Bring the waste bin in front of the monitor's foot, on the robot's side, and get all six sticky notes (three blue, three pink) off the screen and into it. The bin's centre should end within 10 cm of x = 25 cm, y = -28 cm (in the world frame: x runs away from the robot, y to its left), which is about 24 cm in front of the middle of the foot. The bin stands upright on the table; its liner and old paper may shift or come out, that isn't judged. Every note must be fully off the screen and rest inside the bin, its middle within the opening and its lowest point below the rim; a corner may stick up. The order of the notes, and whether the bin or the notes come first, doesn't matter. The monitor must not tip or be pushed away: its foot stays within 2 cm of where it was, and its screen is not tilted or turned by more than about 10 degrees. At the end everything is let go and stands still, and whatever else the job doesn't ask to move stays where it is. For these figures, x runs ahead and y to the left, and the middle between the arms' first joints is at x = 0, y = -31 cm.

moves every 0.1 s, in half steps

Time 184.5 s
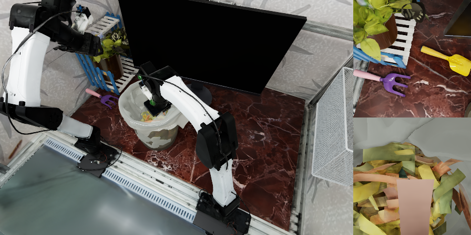C556 R480661361489597521578495563017 L421612398515580558597500474070

R507574459475502490490
R502560468481504494490
R498550474486504498490
R496544478488504499490
R496542478490504498490
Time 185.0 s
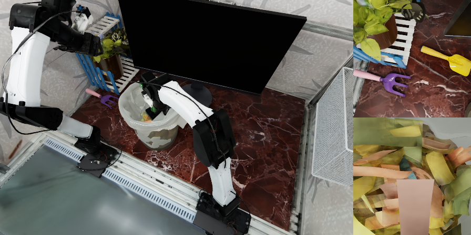C556 R481670358493599514579497562017 L421612398515580558597500474070

R496538478490502498490
R496534478491502500490
R496532478491502500490
R497532477490502498490
R497530477490502498490
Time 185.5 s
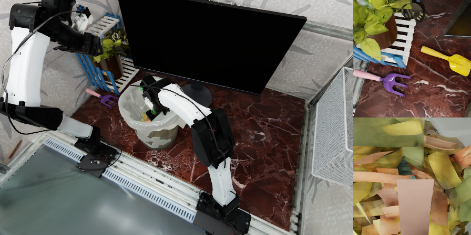C556 R481674358493599513580498560017 L421612398515580558597500474070

R497526477490502498490
R497524477490500498490
R497518477492500497490
R499516476492500497490
R499516476492500497490
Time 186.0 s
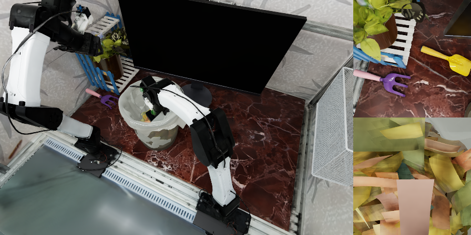C556 R481676358493599513581498559017 L421612398515580558597500474070

R501516475492498497490
R501512479493498499490
R500506487
R501500493
R500496496
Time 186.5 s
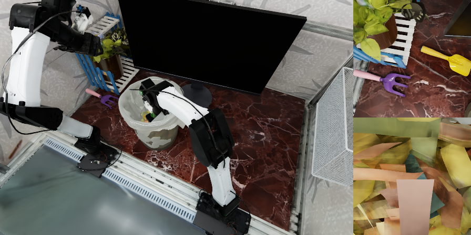C556 R481678356493599509580500560017 L421612398515580558597500474070

R501496497
R501496497
R500496500
R500496500
hold
R500496500
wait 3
R500494500500500500527
R500490500500500500527
R497442499500512500519
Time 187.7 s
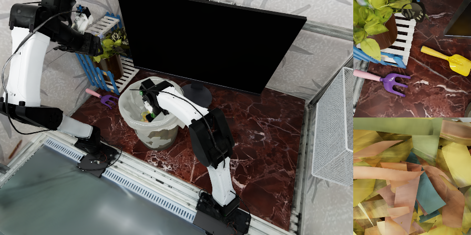C556 R481678355494599509581500559042 L421612398515580558597500474070

R493392499501526502500
R487352506508532507500
R495352504510534506500
R520370499512528505500
R540382500515524504500
